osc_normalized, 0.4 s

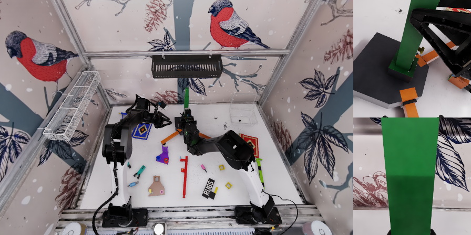R 509 4 162, 100 4 3, 4 -100 0, 24. L 479 108 132, 18 -87 -47, -91 -33 26, 36. Camera -126 65 876, 65 -1 -76, -2 -100 -1

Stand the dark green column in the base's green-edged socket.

[0.000, 0.001, -0.036, 0.004, 0.001, 0.001, 1.00, 0.000, 0.000, 0.000, 0.000, 0.000, 0.000, 0.20]
